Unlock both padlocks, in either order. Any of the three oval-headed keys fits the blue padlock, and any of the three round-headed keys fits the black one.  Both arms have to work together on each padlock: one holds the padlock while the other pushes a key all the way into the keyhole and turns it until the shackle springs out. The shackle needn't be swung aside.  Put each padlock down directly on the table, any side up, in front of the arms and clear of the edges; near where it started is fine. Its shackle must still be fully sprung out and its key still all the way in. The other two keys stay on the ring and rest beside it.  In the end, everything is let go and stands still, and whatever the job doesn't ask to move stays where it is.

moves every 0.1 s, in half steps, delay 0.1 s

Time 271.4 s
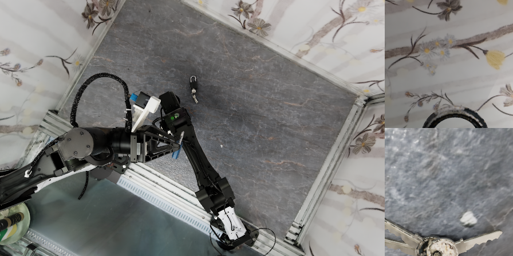C587 R483724265500600501455499589028 L487622248600496496495403476037

R501522490
R502518487
R502514487
R502512487495502496500
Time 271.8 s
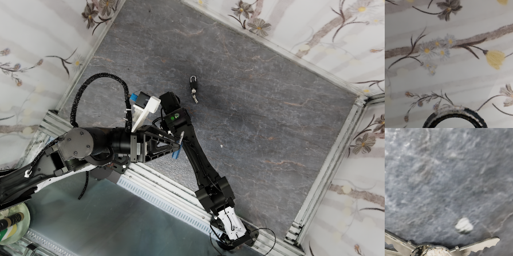C587 R482726265500600501455499589028 L487622248600496496495403476037

R502508487
R502508487
R501506490
R501506490
R502506492
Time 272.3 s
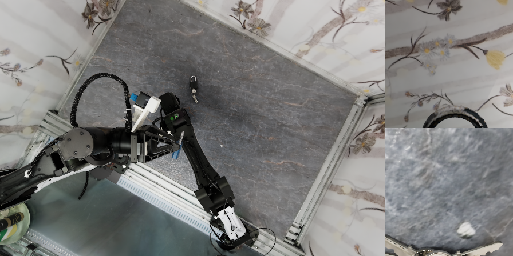C587 R482726265500600501456499590028 L487622248600496496495403476037

R503506494
R503504494
R503504494
R503502496
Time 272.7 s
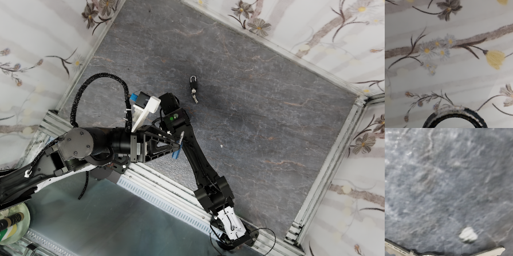C587 R482727264501600500456500590028 L487622248600496496495403476037

hold
hold
hold
hold
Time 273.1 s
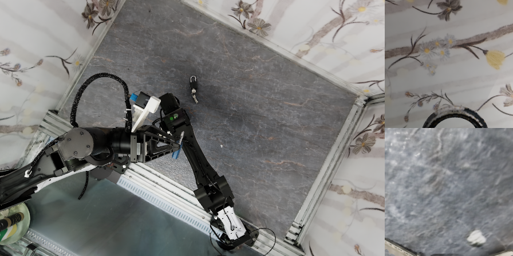C587 R483727264502600499456502590028 L487622248600496496495403476037

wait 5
R498498501501500502472
R499498503501500502472
R499498503501500502490
hold
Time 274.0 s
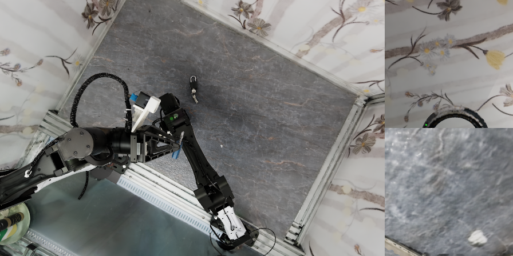C587 R483727264502600499456502590002 L487622248600496496495403476037

hold
hold
R499500503490500490499
R499500503478500480499
R503504496480540479499
